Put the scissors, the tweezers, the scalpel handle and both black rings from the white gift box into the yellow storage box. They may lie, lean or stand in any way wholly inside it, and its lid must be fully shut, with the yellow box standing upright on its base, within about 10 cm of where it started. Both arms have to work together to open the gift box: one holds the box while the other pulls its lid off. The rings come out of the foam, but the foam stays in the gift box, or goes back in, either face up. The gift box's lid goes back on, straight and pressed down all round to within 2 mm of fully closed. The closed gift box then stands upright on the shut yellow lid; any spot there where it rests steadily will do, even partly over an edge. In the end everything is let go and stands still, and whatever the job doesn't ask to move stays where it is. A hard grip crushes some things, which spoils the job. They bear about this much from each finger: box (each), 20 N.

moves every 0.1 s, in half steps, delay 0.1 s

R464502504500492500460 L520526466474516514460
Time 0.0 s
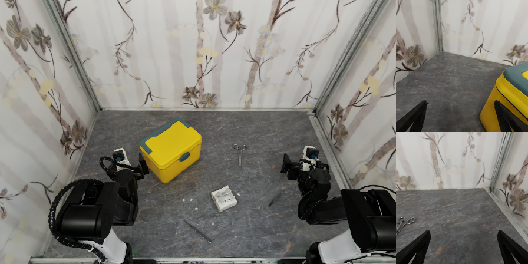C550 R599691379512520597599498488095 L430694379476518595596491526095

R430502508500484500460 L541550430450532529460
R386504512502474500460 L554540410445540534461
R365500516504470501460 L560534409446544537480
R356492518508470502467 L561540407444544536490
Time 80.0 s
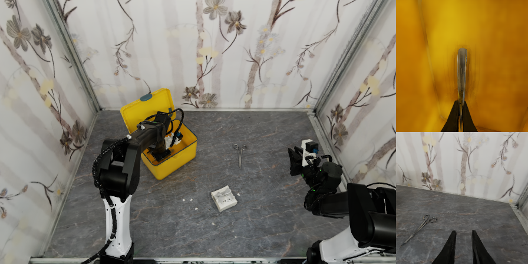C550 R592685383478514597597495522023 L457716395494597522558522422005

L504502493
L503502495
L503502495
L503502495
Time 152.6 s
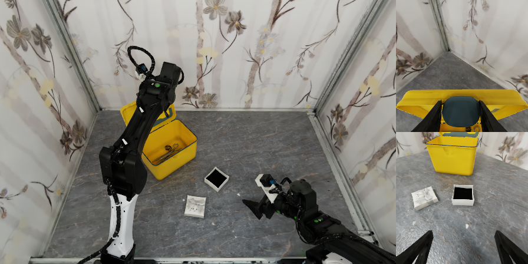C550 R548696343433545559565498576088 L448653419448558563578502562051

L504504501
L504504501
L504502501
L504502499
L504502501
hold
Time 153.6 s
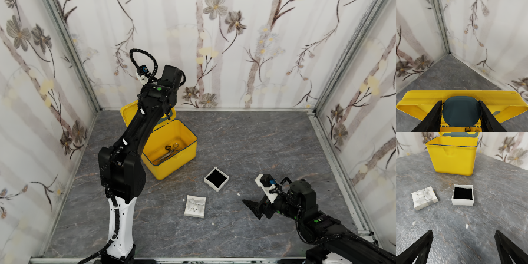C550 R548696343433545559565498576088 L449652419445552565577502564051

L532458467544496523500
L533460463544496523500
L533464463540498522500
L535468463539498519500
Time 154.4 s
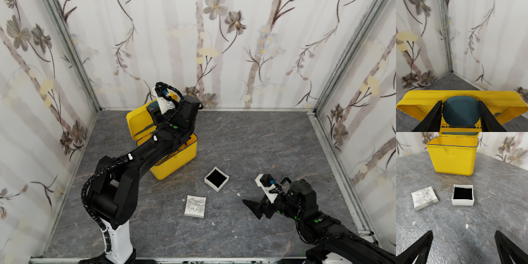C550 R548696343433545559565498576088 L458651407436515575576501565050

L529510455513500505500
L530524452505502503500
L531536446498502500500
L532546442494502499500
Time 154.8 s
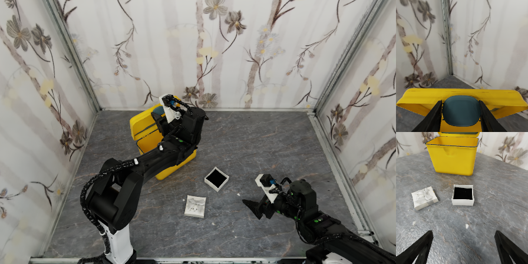C550 R548696343433545559565498576088 L463653401435508576576500565051

L530552443491500496500
L528556443491500496500
L525560446491502496500
L520560449493500496500
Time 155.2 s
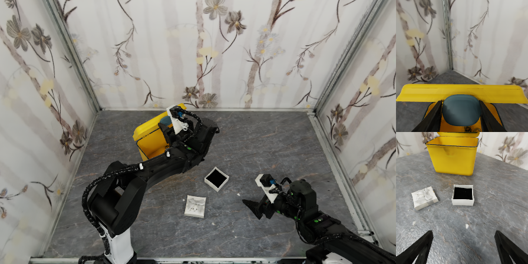C550 R548696343433545559565498576088 L469659394436510576576501565051

L517562453493500496500
L514564456495498497500
L511564462495496497500
L512560466497496495500
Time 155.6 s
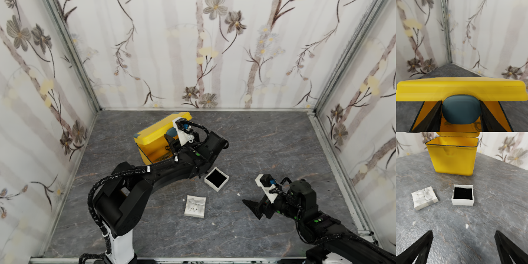C550 R548696343433545559565498576088 L474667387438514577578501563051

L513560472499498494500
L512562476500498492500
L510562482498500491500
L510564484497500493500
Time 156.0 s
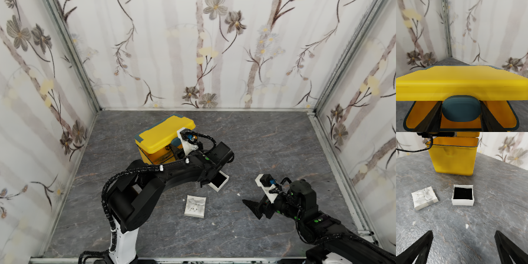C550 R548696343433545559565498576088 L478677383438516576578501563051

L507558487497500495500
L505558489495500495500
L500554492495500495500
L497552493493500496500
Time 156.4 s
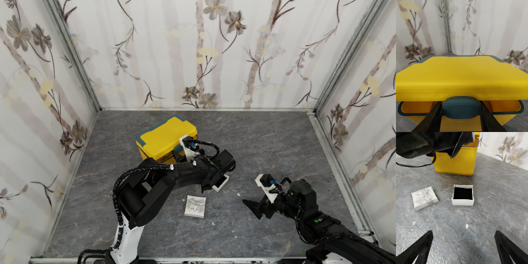C550 R548696343433545559565498576088 L479684382438517576577501563051

L497540493495500497500
L497530493495500497500
L497520493
L495514495
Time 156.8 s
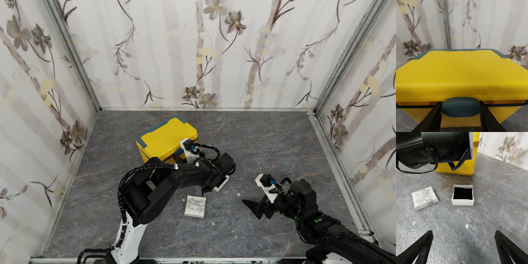C550 R548696343433545559565498576088 L480689382438518576577502563051

L495510495
L495510495
L495508495
L495506495
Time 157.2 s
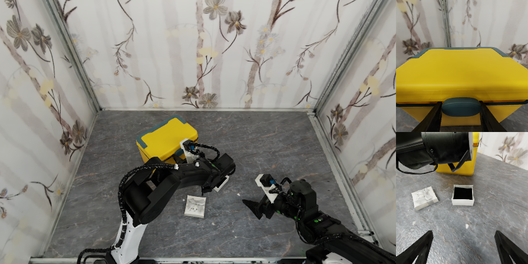C550 R548696343433545559565498576088 L480690382438520576578501563051

L497502495
hold
L499496498
L496496499
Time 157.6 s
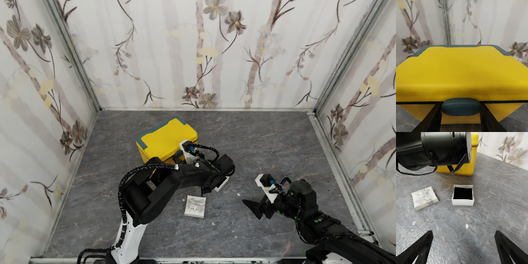C550 R548696343433545559565498576088 L480691381438521576578501563050

L498494500
L498494500
L498494500
L498494500
L498494500
L500494500
L498494500502500500540
L498494500502500500540
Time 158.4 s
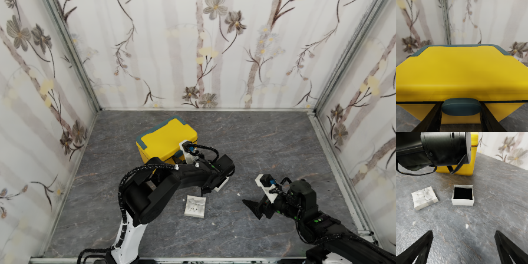C550 R548696343433545559565498576088 L480691381438521576578501563059

L500494500502500500526
L501490502504500499506
L501490502
L501490502
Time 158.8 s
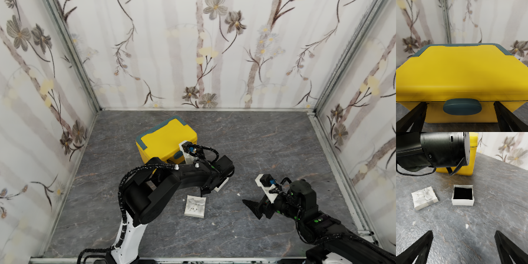C550 R548696343433545559565498576088 L479692381438521575578503563094

L503492503
L503492503
L531492474497514495500
L558492444492528490500
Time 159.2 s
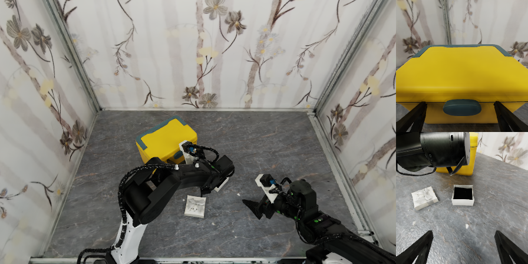C550 R548696343433545559565498576088 L479691381438521576578502563094

L570510412476546480500
L574534396457560472500
L556552394450564470500
L553558397447566471500
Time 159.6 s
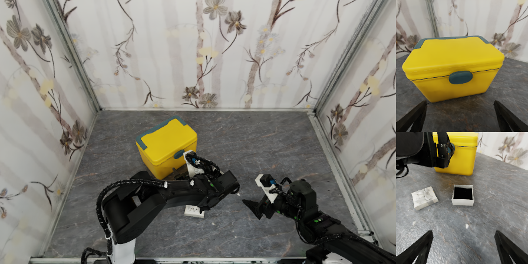C550 R548696343433545559565498576088 L487690366459532585590499544094

L553560397449570474500
L556560394452576476500
L554558391456578477500
L553554389462580479500
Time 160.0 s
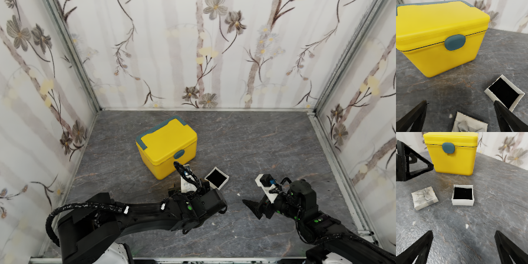C550 R548696343433545559565498576088 L490696350491554584599494514094

L549550396468574480500
L543546403472568481500
L535534428481552485500
L529524445486540489500
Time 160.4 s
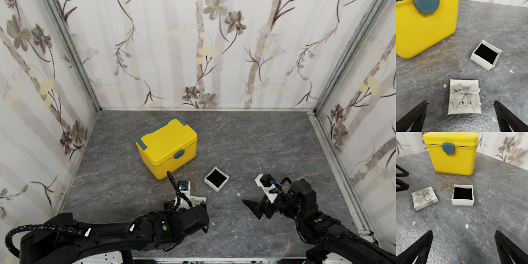C550 R548696343433545559565498576088 L492702335522564574598485483094

L526514467492526492500
L525510479493518494500
L524508487493514494500
L521508489495512495500
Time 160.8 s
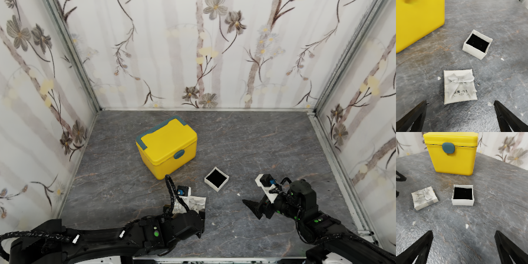C550 R548696343433545559565498576088 L493704331531565570595482474094

L519508488495510497500
L517508490495508497500
L514506491495506497500
L512506494497504497500
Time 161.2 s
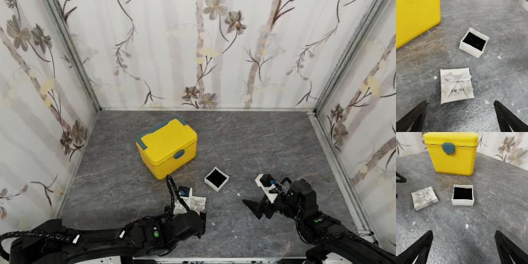C550 R548696343433545559565498576088 L495704330534565568594481472094

L505504497
L502504499
hold
hold
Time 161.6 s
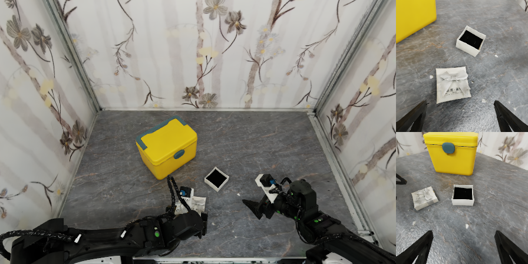C550 R548696343433545559565498576088 L496705330536566566593479471094

hold
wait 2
L502516527495490511500
L504532554491482521500
L510538570490476524500
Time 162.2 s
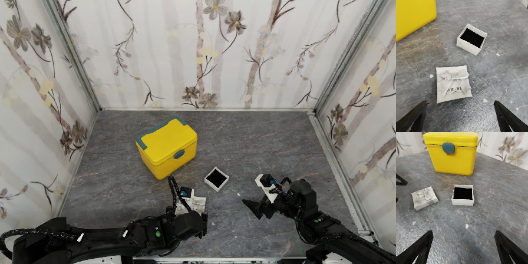C550 R548696343433545559565498576088 L496707330532568566594482472094

L515534575491476522500
L517524551494484515500
L511524531495490511500
L503526515495494511500
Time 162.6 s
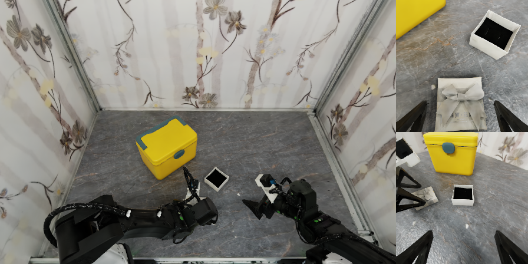C550 R548696343433545559565498576088 L497716339514576563598496483094

L499526512495496511500
L503512513499496506500
L503500513
L503490513
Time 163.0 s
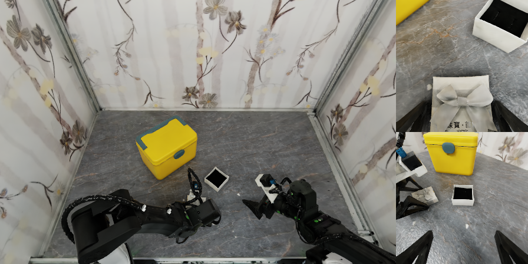C550 R548696343433545559565498576088 L496721339509579561598502483094

L501492513
L501492513
L501492513
L502492511
L501496506
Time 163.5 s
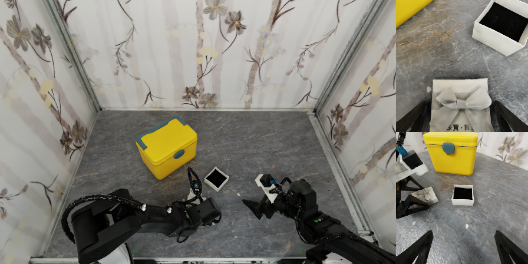C550 R548696343433545559565498576088 L497720340510578561599501484094

L497500503
L494502501
L494502501
hold
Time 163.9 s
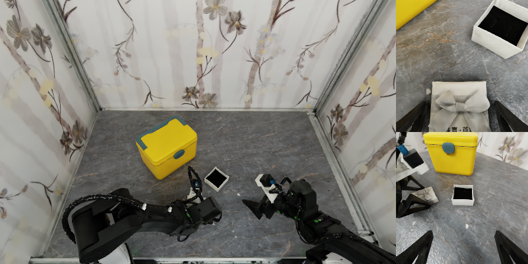C550 R548696343433545559565498576088 L497720340509578561599501484094

hold
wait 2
L498498500500498502495
L498500500500498502495
L500498500500500500495
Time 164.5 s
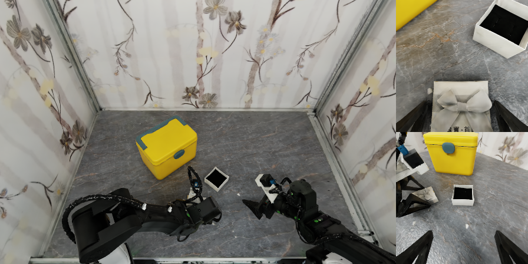C550 R548696343433545559565498576088 L497720340508579561599502484091

L502500500500500500495
L502500500500500500495
L502500500500500498495
L502498500500500498495
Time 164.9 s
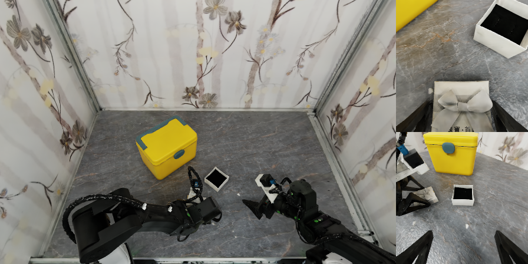C550 R548696343433545559565498576088 L496720340508579561599502484084

L502498500500500498495
L502498500500500498495
L502498500500500498495
L502498500500500498495
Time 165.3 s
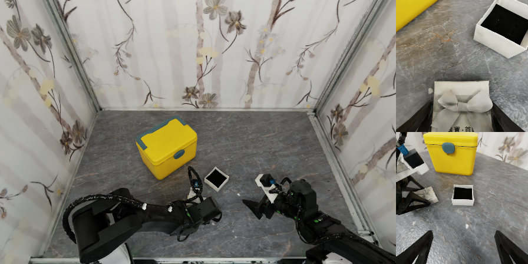C550 R548696343433545559565498576088 L496720340508579561599502484077

L502498500500500498495
L502498500500500498495
hold
hold
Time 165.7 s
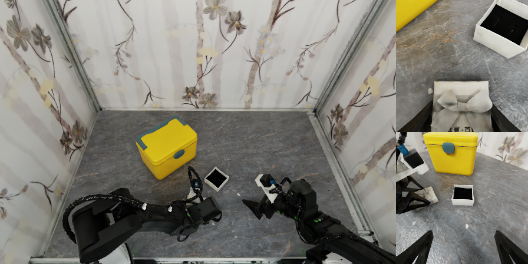C550 R548696343433545559565498576088 L497720340508579561599502484072

hold
L498474491493508504500
L493446484488514509500
L520412513489532495500
L544396541490548481500
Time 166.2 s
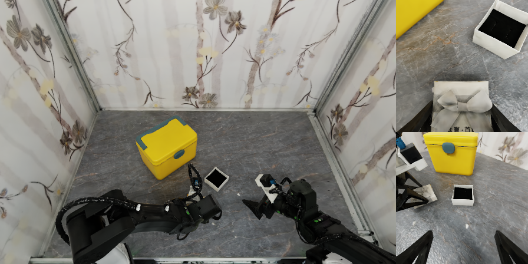C550 R548696343433545559565498576088 L497715341510579560598501482072

L549406573502558474500
L553418588516568469500
L549438589528570469500
L548442593538568468500
